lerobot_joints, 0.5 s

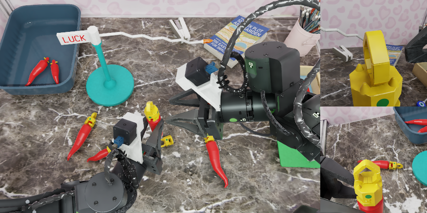R joints 33 67 58 -25 -43 -19, 216 -22 276, 11 91 -40, 98 -17 -11, 38. L joints -77 71 26 44 -53 -10, 208 19 229, 92 -40 -4, -39 -91 17, 28. Camera -2 3 716, 46 1 -89, 1 -100 0
{"right_j1.pos": 32.7, "right_j2.pos": 67.4, "right_j3.pos": 58.3, "right_j4.pos": -24.7, "right_j5.pos": -43.4, "right_j6.pos": -18.6, "right_grip.pos": 43, "left_j1.pos": -76.9, "left_j2.pos": 71.0, "left_j3.pos": 25.7, "left_j4.pos": 43.7, "left_j5.pos": -53.2, "left_j6.pos": -10.4, "left_grip.pos": 32}

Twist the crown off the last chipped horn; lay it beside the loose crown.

{"right_j1.pos": 35.1, "right_j2.pos": 65.4, "right_j3.pos": 57.4, "right_j4.pos": -22.1, "right_j5.pos": -40.7, "right_j6.pos": -17.7, "right_grip.pos": 43, "left_j1.pos": -77.8, "left_j2.pos": 70.1, "left_j3.pos": 27.0, "left_j4.pos": 41.2, "left_j5.pos": -54.1, "left_j6.pos": -9.2, "left_grip.pos": 0}
